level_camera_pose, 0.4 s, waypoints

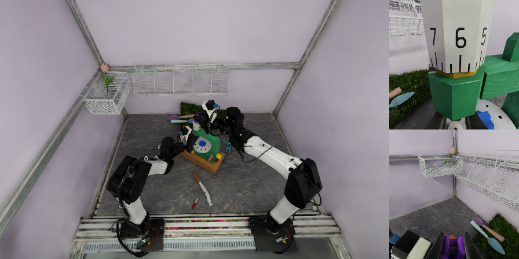R 9 544 521, -84 8 53, 53 0 85, 22. L 4 690 517, 75 1 67, 67 -1 -75, 21. Camera 888, 0 78 63, 100 0 0
R502636380416508553553500585022 L501672379575501567567499425021

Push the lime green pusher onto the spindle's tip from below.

R502636380416512553553501585015 L501674379574501568568499426014
